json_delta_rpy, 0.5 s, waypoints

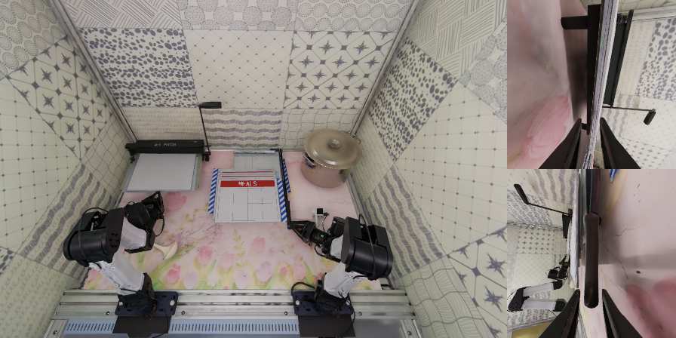R 266 -230 49, 55 79 -27, -1 -31 -95, 32. L 391 354 77, 96 6 -26, 26 2 97, 27. Camera -121 -52 888, 64 -1 -77, 0 -100 1

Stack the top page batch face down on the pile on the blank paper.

{"right": {"position": {"x": 0.1, "y": 0.0, "z": 0.1}, "rotation": {"roll": 0.0, "pitch": -0.1, "yaw": 0.0}}, "left": {"position": {"x": -100.2, "y": -175.4, "z": 40.1}, "rotation": {"roll": -1.6, "pitch": -5.5, "yaw": -2.8}, "grip": 0.50}}
